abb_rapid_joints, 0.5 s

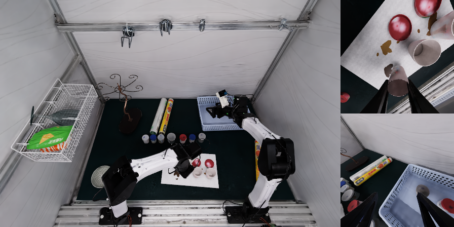R joints 2 109 82 -5 -32 -9, 533 -194 185, 69 56 -45, 56 -81 -16, 78. L joints -59 102 76 -54 0 -10, 192 -3 74, 7 -14 -99, -74 -67 4, 38. Camera -83 62 905, 62 0 -78, -1 -100 -1
T_ROB_R: MoveAbsJ [1.8,109.4,82.1,-5.0,-32.5,-8.8], vmax, fine, tool0;
T_ROB_R: g_MoveTo 78.5;
T_ROB_L: MoveAbsJ [-58.5,102.4,76.4,-54.4,-0.1,-10.4], vmax, fine, tool0;
T_ROB_L: g_MoveTo 38.3;

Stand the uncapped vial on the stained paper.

T_ROB_R: MoveAbsJ [-2.3,137.0,129.1,-46.2,-3.9,-1.5], vmax, fine, tool0;
T_ROB_R: g_MoveTo 75.0;
T_ROB_L: MoveAbsJ [-58.7,103.7,73.7,-49.9,-2.4,-10.8], vmax, fine, tool0;
T_ROB_L: g_MoveTo 30.9;
